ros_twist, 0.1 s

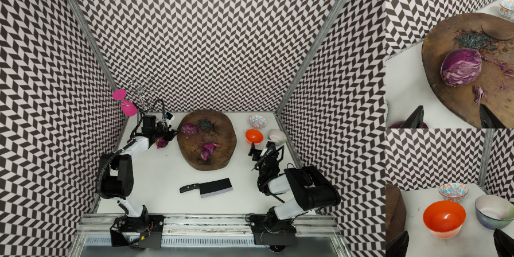R 356 -315 137, 97 -20 -10, -20 -98 -2, 94. L 453 179 166, 63 -57 -53, -67 -74 1, 62. Camera -112 46 882, 62 2 -78, 1 -100 -2

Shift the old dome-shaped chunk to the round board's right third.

right_twist: {linear: {x: 0.000, y: 0.000, z: 0.000}, angular: {x: 0.00, y: 0.00, z: 0.00}}
right_gripper: {position: 0.094}
left_twist: {linear: {x: 0.010, y: -0.024, z: 0.008}, angular: {x: 0.06, y: 0.05, z: -0.15}}
left_gripper: {position: 0.062}
